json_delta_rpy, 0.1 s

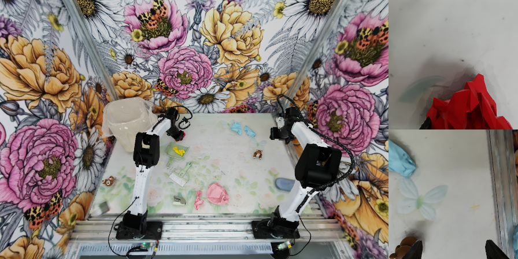R 439 -417 131, 40 -11 -91, -13 -99 7, 63. L 532 161 18, 24 -21 -95, -67 -75 -1, 50. Camera -128 56 880, 64 0 -77, 0 -100 -1

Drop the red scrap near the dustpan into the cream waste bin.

{"right": {"grip": 0.68}, "left": {"position": {"x": -0.9, "y": 0.1, "z": 8.5}, "grip": 0.11}}
